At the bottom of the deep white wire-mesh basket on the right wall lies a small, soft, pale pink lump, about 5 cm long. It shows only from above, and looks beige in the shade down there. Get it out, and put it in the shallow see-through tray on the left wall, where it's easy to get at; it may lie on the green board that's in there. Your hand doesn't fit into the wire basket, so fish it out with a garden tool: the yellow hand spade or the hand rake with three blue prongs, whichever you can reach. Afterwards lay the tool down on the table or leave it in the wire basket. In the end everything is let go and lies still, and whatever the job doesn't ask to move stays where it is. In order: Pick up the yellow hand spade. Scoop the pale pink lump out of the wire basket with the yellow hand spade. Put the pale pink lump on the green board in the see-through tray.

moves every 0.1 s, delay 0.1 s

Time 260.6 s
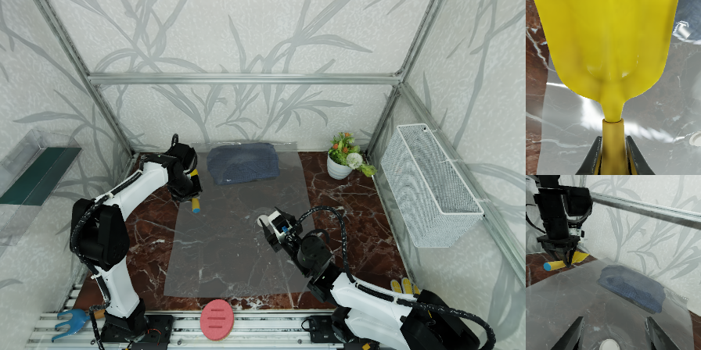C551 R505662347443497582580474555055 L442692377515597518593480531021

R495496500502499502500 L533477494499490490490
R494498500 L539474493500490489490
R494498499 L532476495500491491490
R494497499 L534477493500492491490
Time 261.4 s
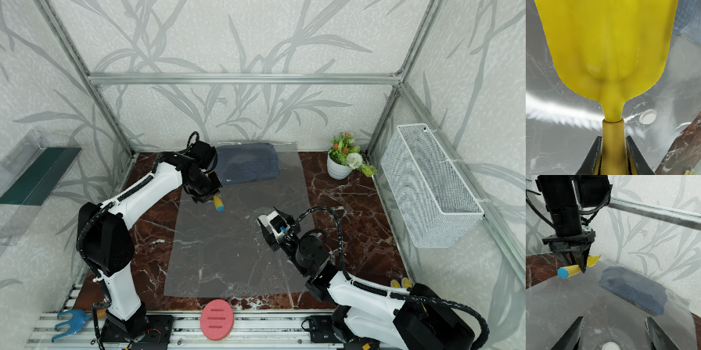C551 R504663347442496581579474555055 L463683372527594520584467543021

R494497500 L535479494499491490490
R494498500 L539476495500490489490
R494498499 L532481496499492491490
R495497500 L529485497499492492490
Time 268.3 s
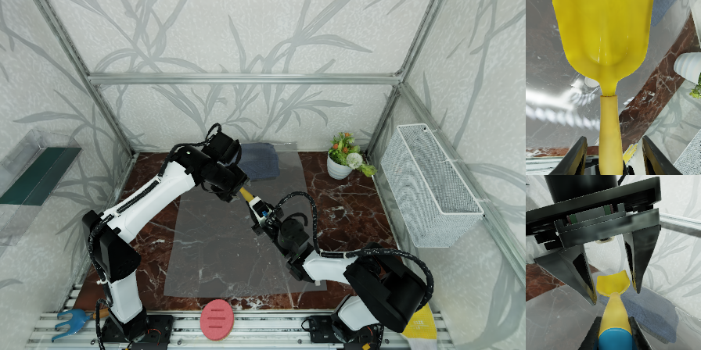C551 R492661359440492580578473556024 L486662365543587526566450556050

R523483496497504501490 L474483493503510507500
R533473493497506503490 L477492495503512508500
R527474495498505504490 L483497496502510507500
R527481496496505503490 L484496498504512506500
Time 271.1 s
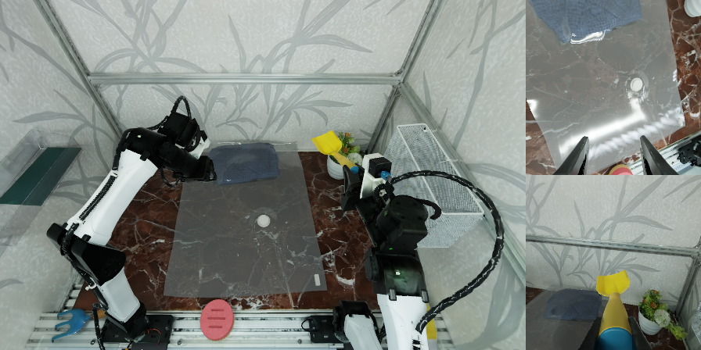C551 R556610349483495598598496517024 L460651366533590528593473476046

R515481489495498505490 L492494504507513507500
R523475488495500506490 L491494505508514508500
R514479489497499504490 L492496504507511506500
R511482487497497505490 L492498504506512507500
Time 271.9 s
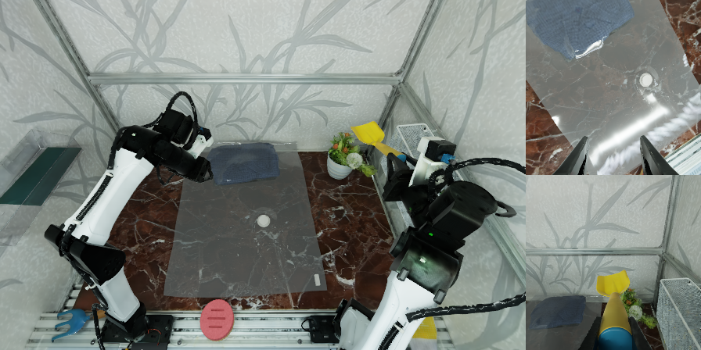C551 R575598345495499600600502505024 L457649367531590531588485454046

R525496487495500508490 L491492506509516508500
R511497490496497507490 L493493505508512506500
R511498490497498506490 L495496504505508504500
R516499489497500506490 L496499503503504503500
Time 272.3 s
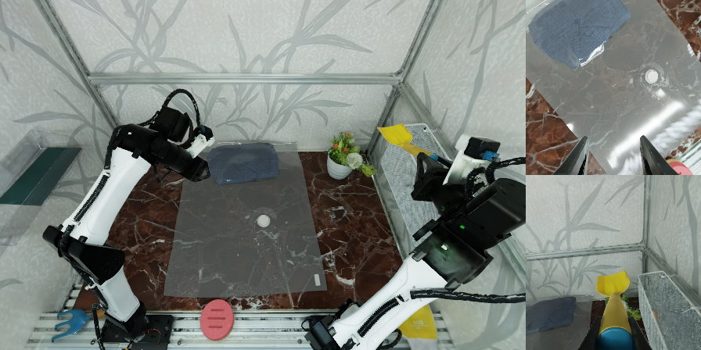C551 R590595342503503600600508497024 L455647369530589533581494442046

R526496487497503505490 L496499503502502502500
R518496490498501503490 L496499503
R517497491497500504490 L496499503
R522500491497502505490 L497499502
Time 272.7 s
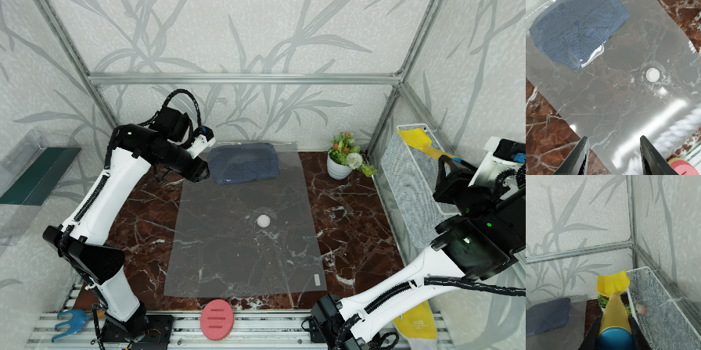C551 R601596340508506599599514491024 L455647369530589534579496439046

R526497489497504504490 L498499502
R518498491497502504490
R513499493497501504490
R510499494498501504490
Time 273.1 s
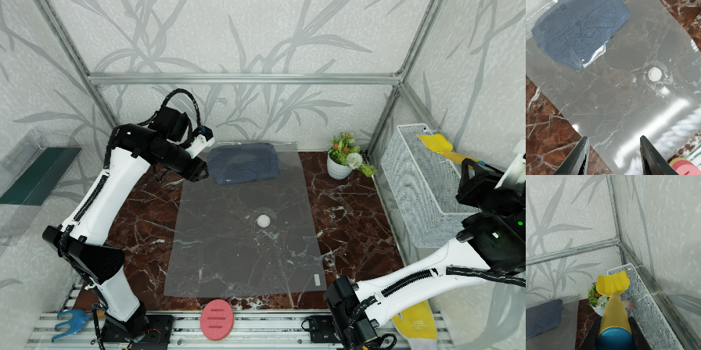C551 R612596337514510599597518484024 L454647369529589534579498439046

R508498494499501503490
R507498494499501503490
R505497495
R502496496499499502490
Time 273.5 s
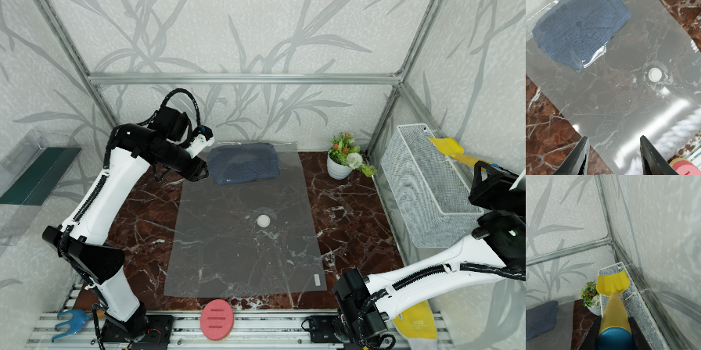C551 R618596336518512598596520480024 L454647369529589534579498439046

R500497497499499502490
R499497497
R499497496499499503490
R500497496
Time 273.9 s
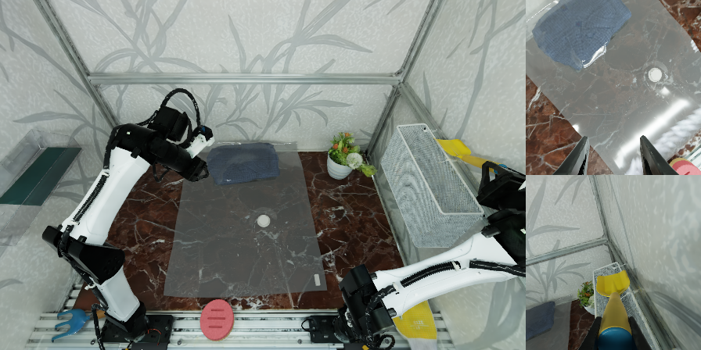C551 R622596335519513597596520479024 L454647369529589534579498439046

R497497497
R494498498
R491498498
R490497498
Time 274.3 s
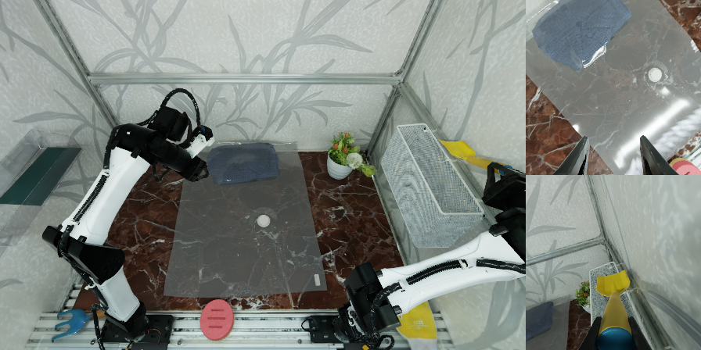C551 R624597335520514597595521477024 L454647369529589534579498439046

R490496498
R490496499
R491496499
R494498499
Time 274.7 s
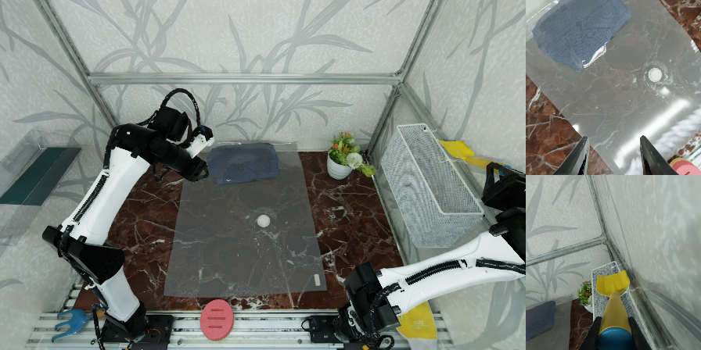C551 R623596334519514597595522479024 L454647369529589534579498439046

R496499499
R498499500
hold
hold
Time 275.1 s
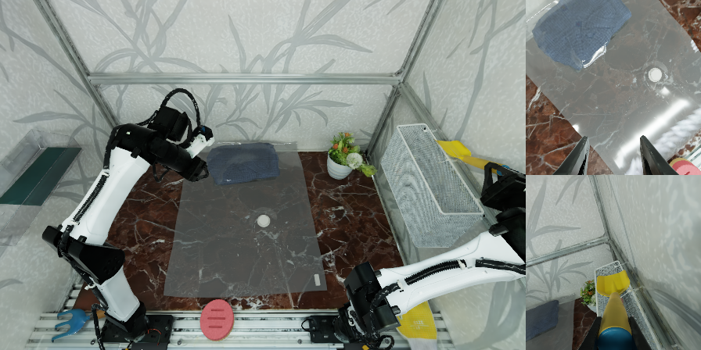C551 R622596334517514597595523480024 L454647369529589534579498439046

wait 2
R495510510498501499490
R491520520495502499490
R493519518495502499490
R499524519493504499490
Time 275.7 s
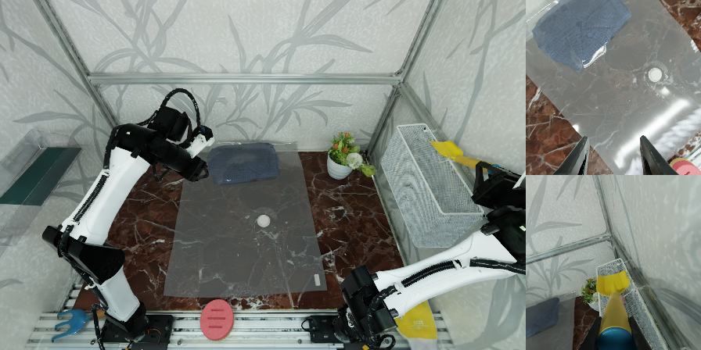C551 R620598337516516597596522481024 L454647369529589534579498439046

R507529521492505499490
R509529518492505500490
R509532520490505500490
R511533521488505498490
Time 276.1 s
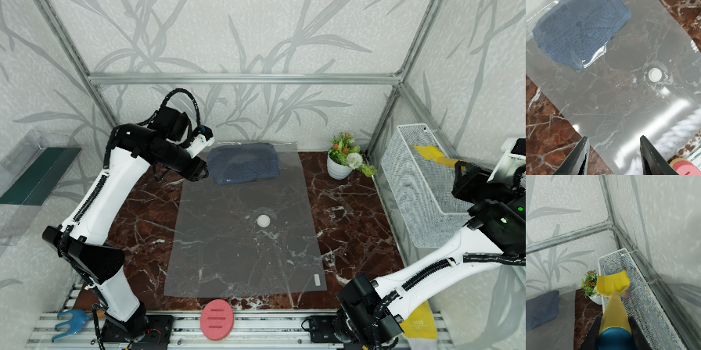C551 R616605344515523596596521480024 L454647369529589534579498439046

R511532520489504499490
R513539523485504500490
R512545524481504503490
R511539520483504502490
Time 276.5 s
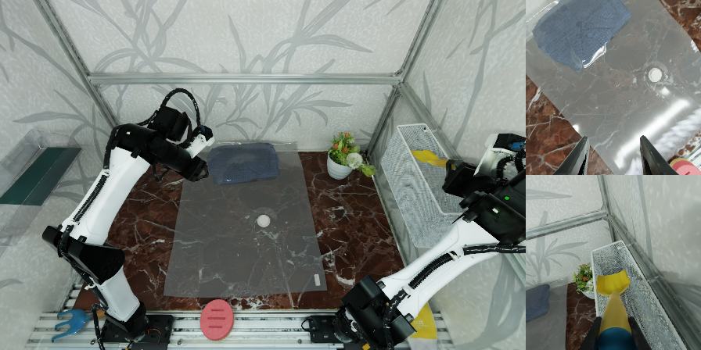C551 R617612351516532593596517477024 L454647369529589534579498439046

R509533517483504501490
R507526513484503500490
R506521513485503499490
R507519510487503500490
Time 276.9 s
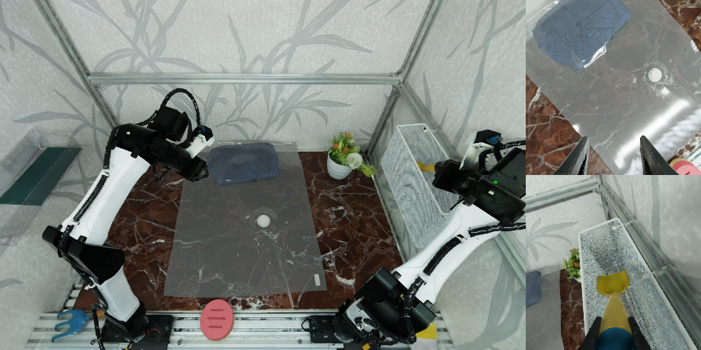C551 R618621358516547587595515474024 L454647369529589534579498439046

R506520508488503500490
R506517507489503500490
R505515507490502499490
R505514507491502499490
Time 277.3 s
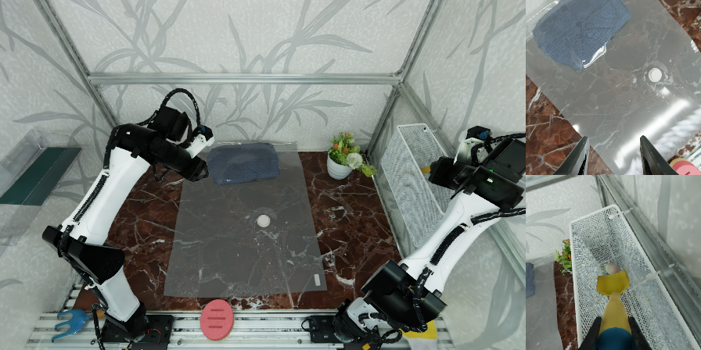C551 R618625361516556581595513472024 L454647369529589534579498439046

R505514506491502499490
R505514507492501500490
R505513507492501500490
R505512505494501500490
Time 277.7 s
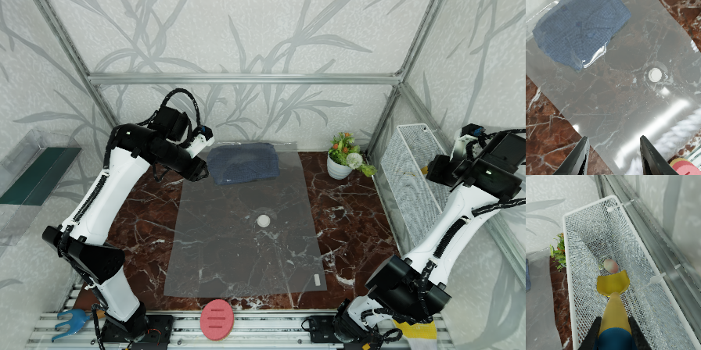C551 R619627363517561578595511471024 L454647369529589534579498439046

R504509503495501499490
R503507502497501499490
R503506502497501499490
R503505503
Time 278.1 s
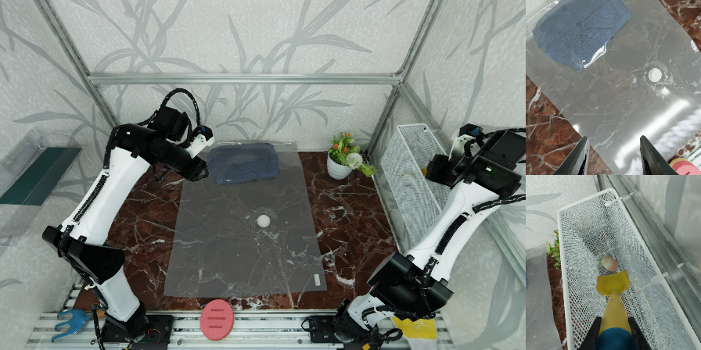C551 R619628363516563576595511471024 L454647369529589534579498439046

R503505503
R503504503
R503504501
R502502500
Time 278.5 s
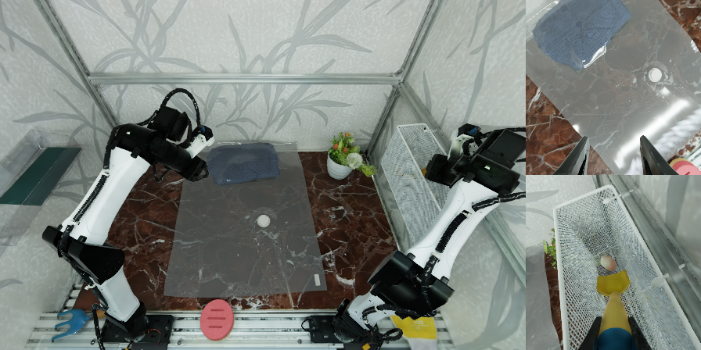C551 R619629364517564574595510470024 L454647369529589534579498439046

hold
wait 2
R500503500
R501506500
R501508500
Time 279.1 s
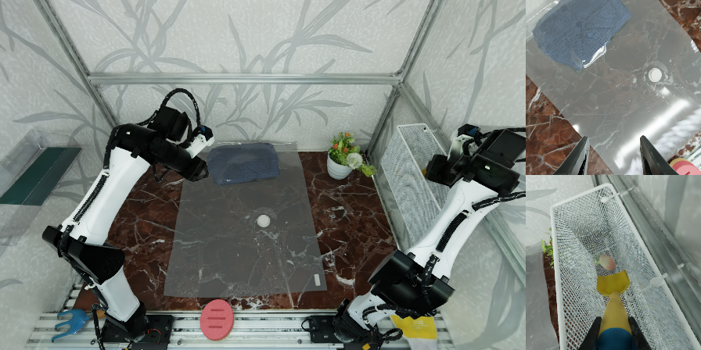C551 R620630364518565574595509470024 L454647369529589534579498439046

R501510500
R501508500
R501506500
R500500500
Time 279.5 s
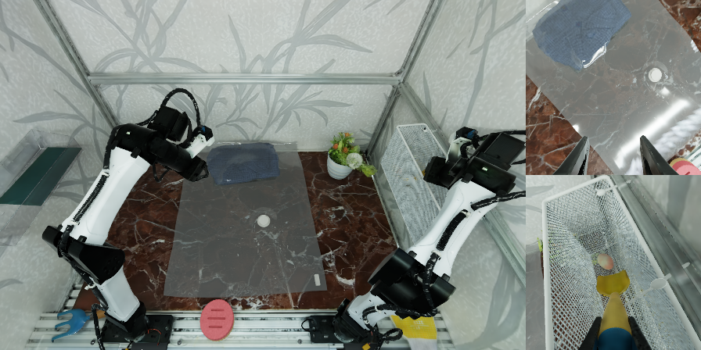C551 R621633364517565574595509470024 L454647369529589534579498439046

R500500500
hold
hold
R500500503
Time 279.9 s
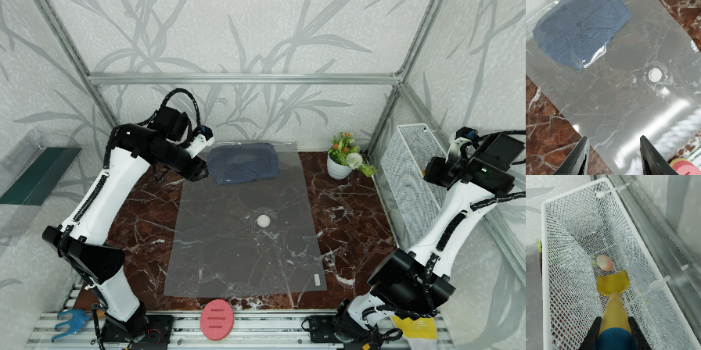C551 R621633365518564574595509470024 L454647369529589534579498439046

R499500506
R499500507
R499500508
R500500509
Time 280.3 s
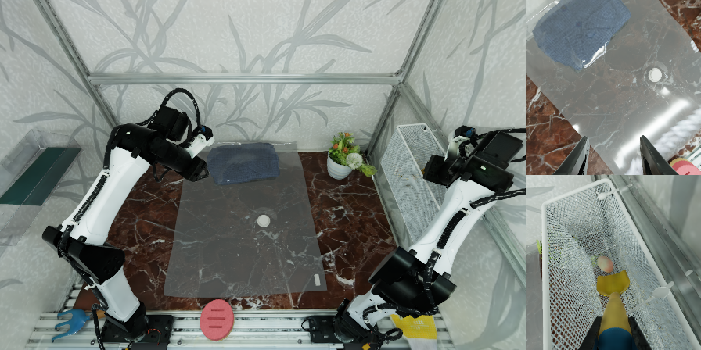C551 R621633366518565574595508470024 L454647369529589534579498439046

R500500509
R500500509
R500500509
R500500509
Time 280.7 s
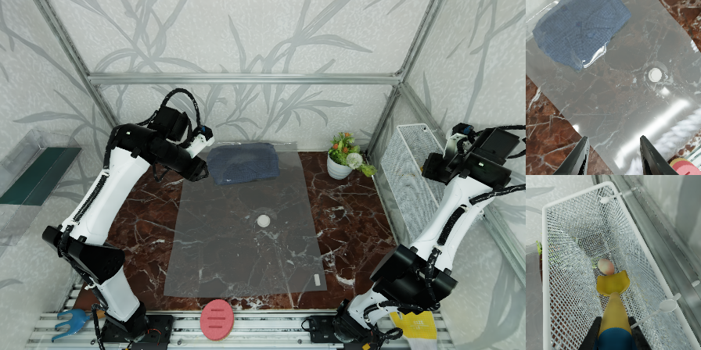C551 R621633368517565574595508471024 L454647369529589534579498439046

R500500510
R500500511
R500500510
R500500510
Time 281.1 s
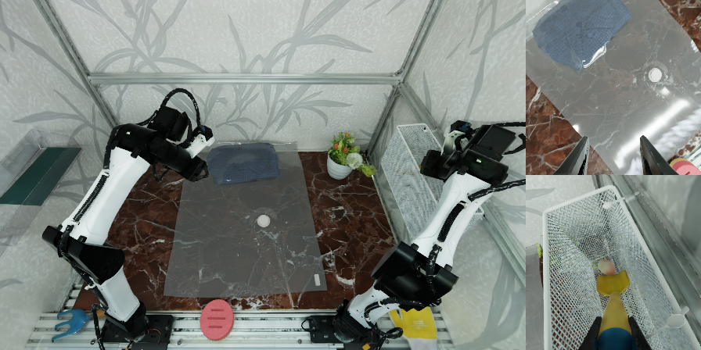C551 R621633371517565574595508471024 L454647369529589534579498439046

R500500510
R500500510
R500500511
R500500511
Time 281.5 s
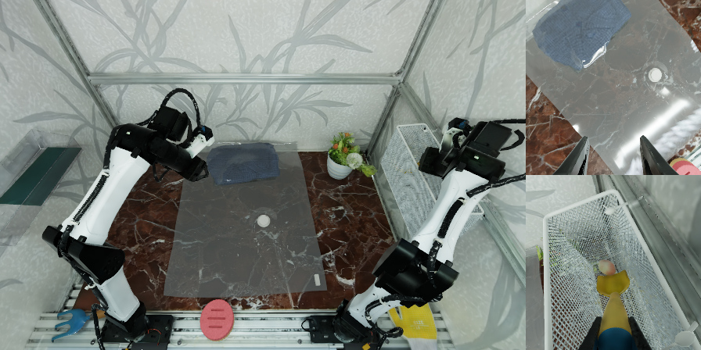C551 R621633373517565574595508471024 L454647369529589534579498439046

R500500511
R500500511
R500500511
R500500510
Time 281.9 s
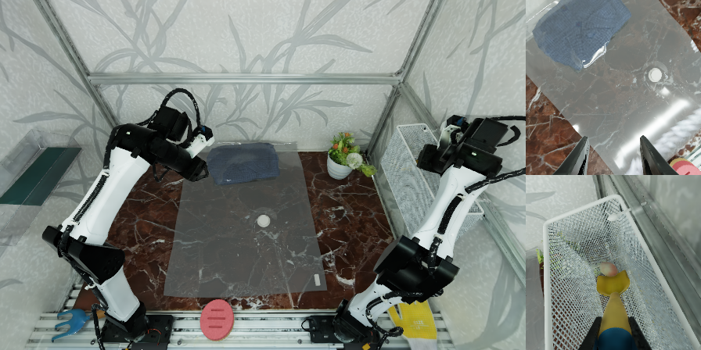C551 R621633376517565574595508471024 L454647369529589534579498439046

R500500510
R500500511
R500500510
R500500510
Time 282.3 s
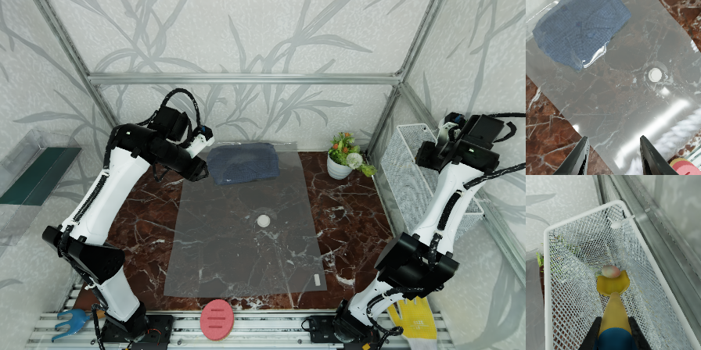C551 R621633379517565574595508471024 L454647369529589534579498439046

R500500510
R500500510
R500500510
R500500510
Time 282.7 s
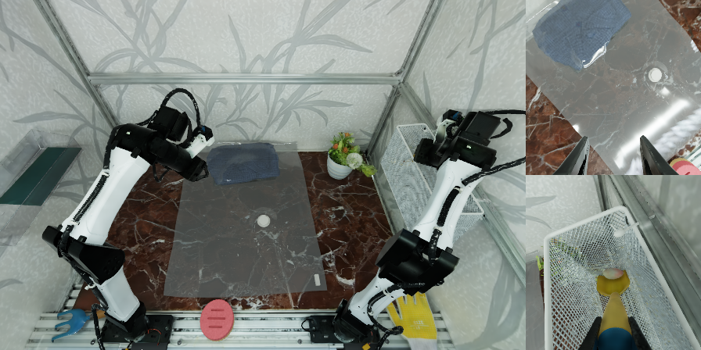C551 R621633382517565574595507471024 L454647369529589534579498439046

R500500509
R500500509
R500500511
R501500512
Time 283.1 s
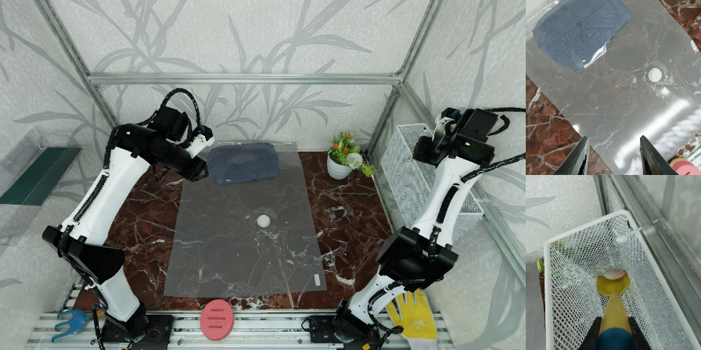C551 R621633383518565574595507471024 L454647369529589534579498439046

R501501511
R501501511
R501501510
R501501510
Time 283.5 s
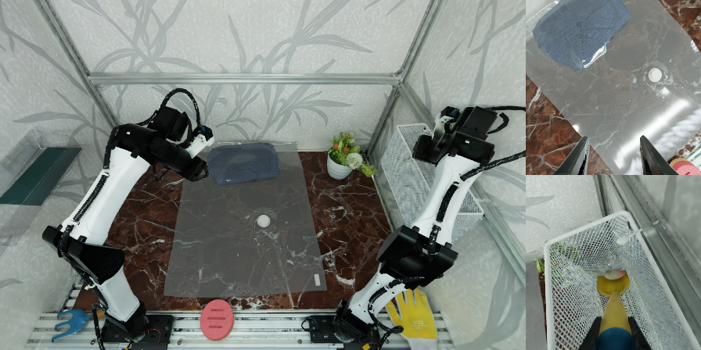C551 R621632383518566573595507470024 L454647369529589534579498439046

R501501510
R501501510
R501501510
R500500500500500500490
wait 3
R501499497505500501490
R502498493509500501490
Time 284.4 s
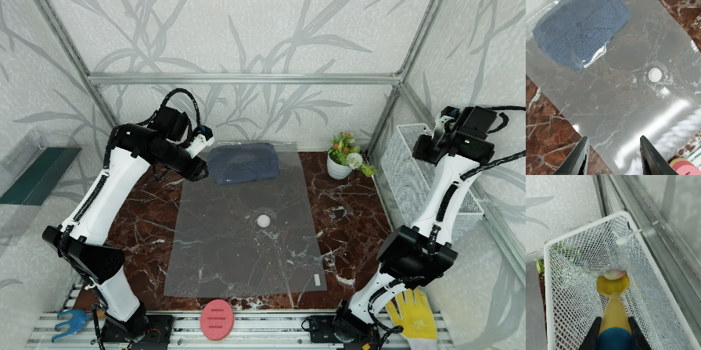C551 R621632383518566573595507470024 L454647369529589534579498439046

R501493487515500501490
R498487485518498502490
R494482481521497501490
R492477479523497500490
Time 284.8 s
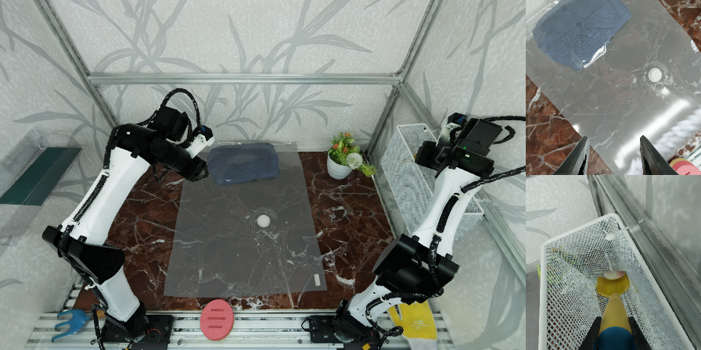C551 R622632380520557580594512468024 L454647369529589534579498439046

R489473478525496498490
R489471478526496497490
R489470479527496497490
R489469480528496497490
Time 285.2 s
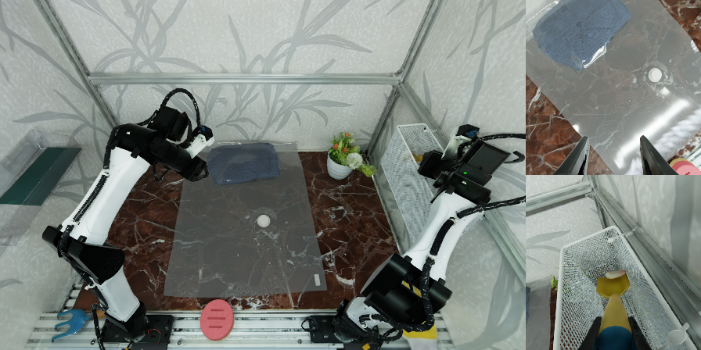C551 R621629373520539590594518471024 L454647369529589534579498439046

R490468480528496497490
R489467481528496496490
R490472486521496497490
R491476491514497496490
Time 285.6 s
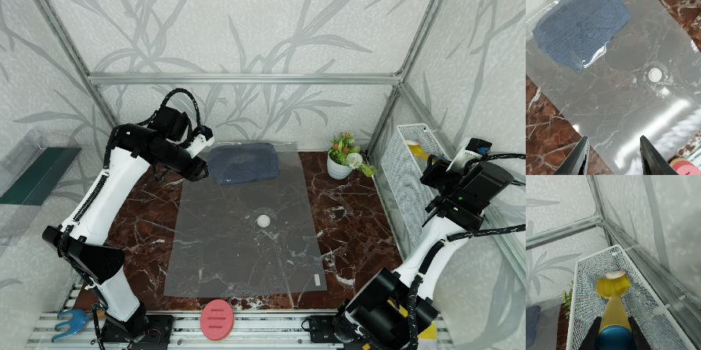C551 R621625367520517596594524476024 L454647369529589534579498439046

R492479494509497496490
R493481494507498496490
R492482494506498495490
R492482494506498495490
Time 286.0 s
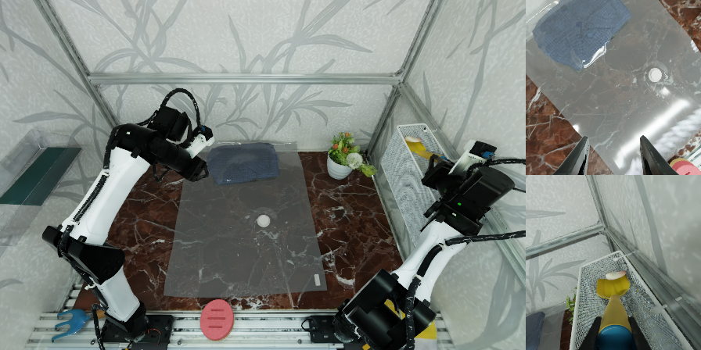C551 R621624366520512597594526478024 L454647369529589534579498439046

R493483495505498495490
R494488496504499496490
R498496498
R502504499
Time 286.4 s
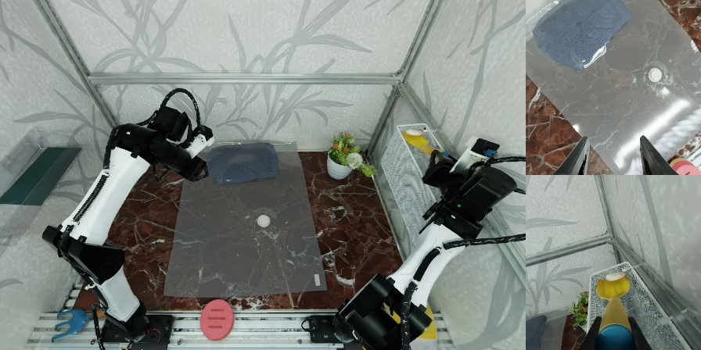C551 R618617365518504598596522482024 L454647369529589534579498439046

R504508500497502502490
R504509500497502503490
R503509500497502503490
R504509500497502502490
R504508500497502502490
R503506500
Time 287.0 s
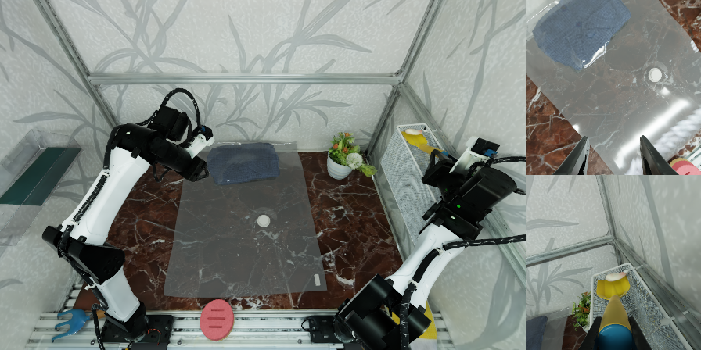C551 R618617365517504598596522482024 L454647369529589534579498439046

R502504501
R502502501
hold
hold
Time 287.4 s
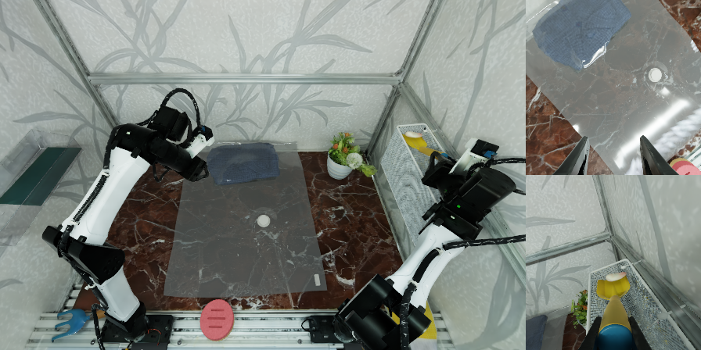C551 R619619365519507598595523480024 L454647369529589534579498439046

hold
hold
hold
hold
R499498500
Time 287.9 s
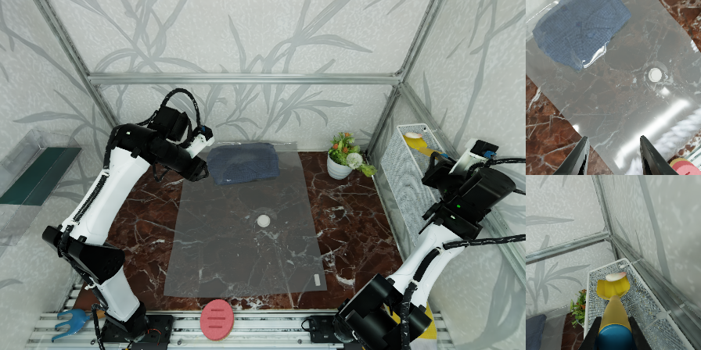C551 R619619365519507598595523480024 L454647369529589534579498439046

R499497500
R499497500
R499486493508500499490 L501501500
R498474487515501498490 L502501501
R495464480519500497490 L503502502
R490454475521499497490 L503503503
R478451476520496496490 L504503503
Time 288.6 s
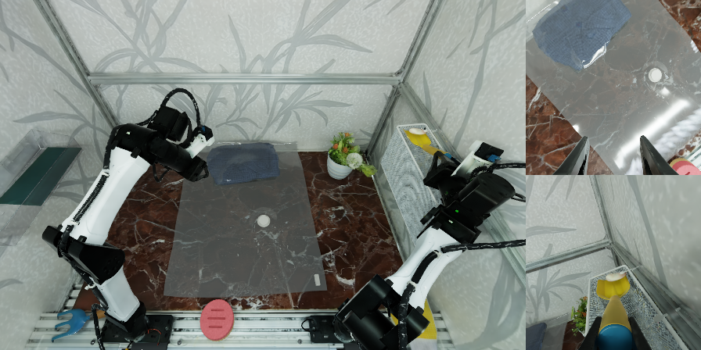C551 R620616363520498598595525481024 L454647369529589535579498439046

R467456479517494497490 L505504504
R457472485511490499490 L505505504
R452484490507489500490 L506505504
R459494495504490501490 L505504503
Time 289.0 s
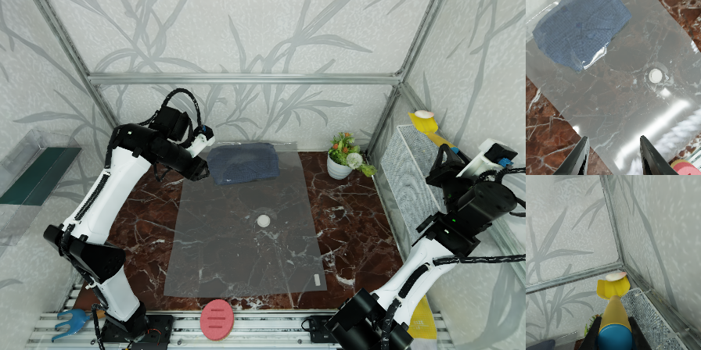C551 R611604357516482597597523488024 L455647370529589535579498439046

R459501498502489502490 L505503503
R460505499500490503490 L504503503
R462507499500490503490 L504503503
R460511498499491503490 L504504503500500501505
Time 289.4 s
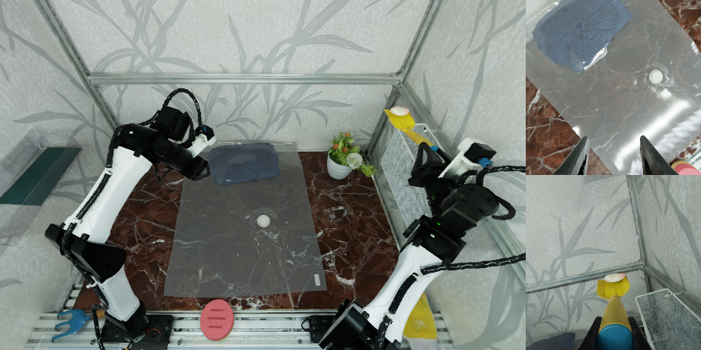C551 R598602357504479598598522501024 L455648371529589535579498439046

R461517498499491503490 L505504503500500501505
R463521500498492503490 L505503503
R466524500498493503490 L505503503
R468525500498494503490 L505503503
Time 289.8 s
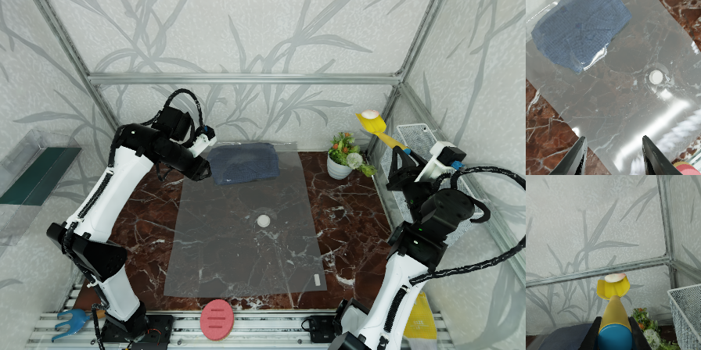C551 R584605357491479597597522514024 L455648371529589534579498439049

R468527500499494502490 L504503503
R467527499499494501490 L505503503
R467525499500495501490 L505503503
R467522498501495500490 L505503503
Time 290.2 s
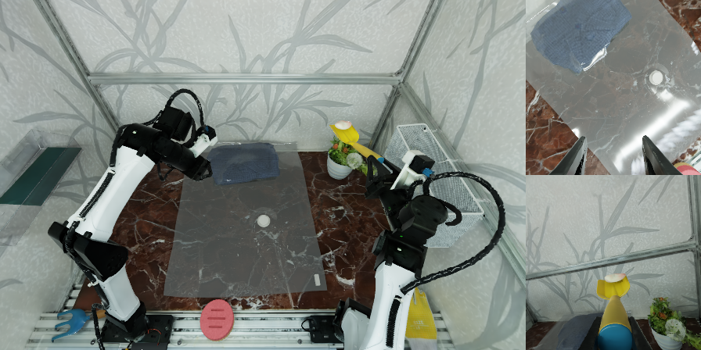C551 R571614358481482596594525523024 L456649372529589534579498438049

R468521498502495500490 L505503503
R469521499503496499490 L504503504
R469521499503496499490 L505503504
R469520499503496499490 L505504504
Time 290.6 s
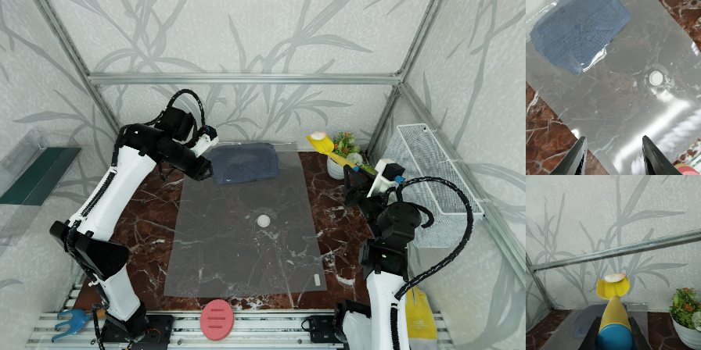C551 R558623358471483594591526533024 L456649372529589534579498438050

R469517498504496500490 L505504503
R470516498505496500490 L505503503
R470516498505496500490 L504504503501499501505
R470516499505496500490 L504504503500499501505
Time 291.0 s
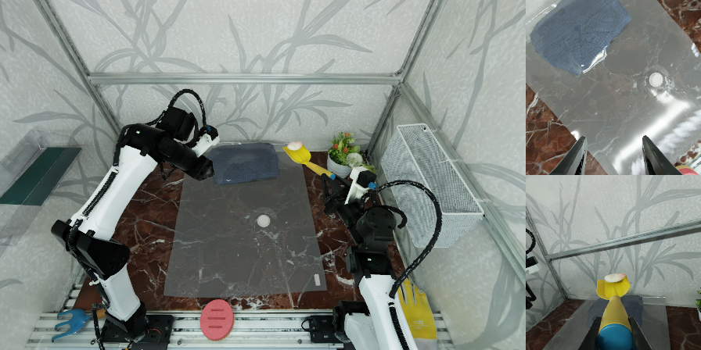C551 R545631358461484591587526542024 L457649373530589535579498438050

R470516500504496500490 L505505503
R470517500504496501490 L504506502
R470517500505496501490 L505506503
R470516500505495501490 L504505503
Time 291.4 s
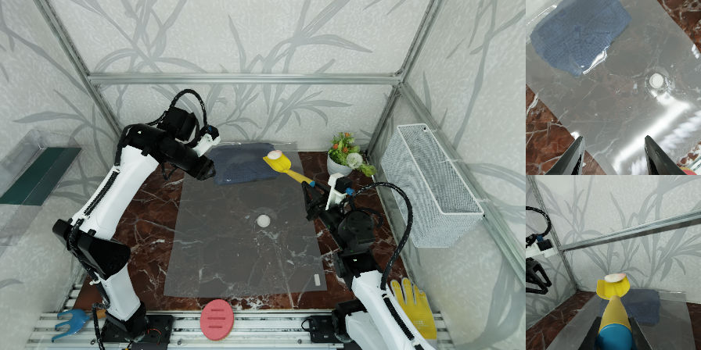C551 R532639358453485587583525550024 L458650373529589535579498439054

R470514500506495502490 L505505503
R469511499506495502490 L505505503
R471508497507495503490 L505504503
R470507497507494503490 L505504503
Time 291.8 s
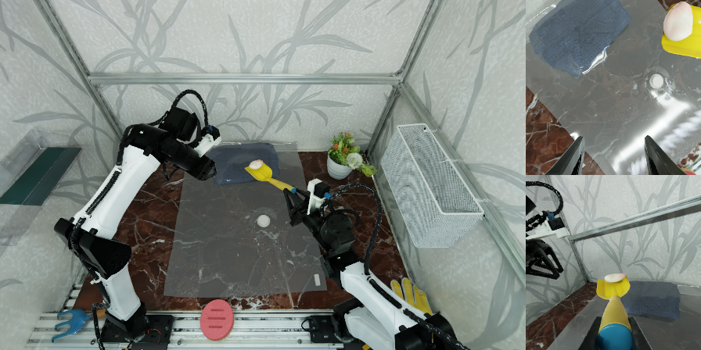C551 R519648359445487582578525557024 L458651374529589535579498439054

R470507497507494503490 L505504503
R476503497506496503490 L505504503
R478501496506496504490 L505503503
R481497497507496504490 L505503503
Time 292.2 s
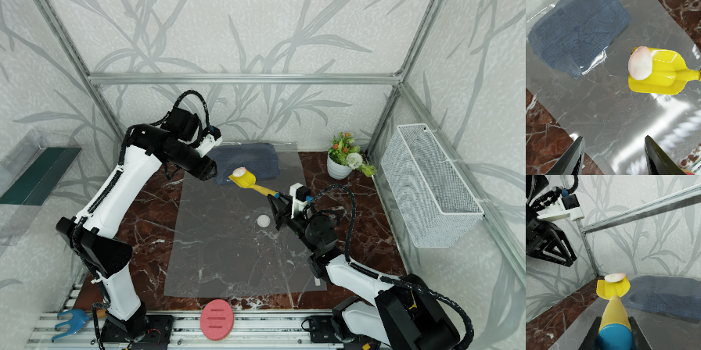C551 R509654359438487578574525563024 L459651374529589534579498439054

R481499497506496504490 L505503503
R488496498505498503490 L504503503
R490490497506498504490 L504503503
R491487498506498504490 L504503503
